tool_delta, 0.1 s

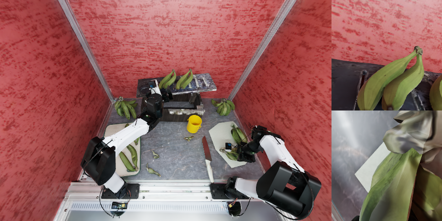R 452 709 219, -7 100 -4, 30 5 95, 36. L -26 439 527, 8 -3 100, 95 -30 -9, 90. Camera 797, 1 77 63, 100 -1 0

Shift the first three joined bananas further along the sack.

R495503504507508499489 L500500500500500500501
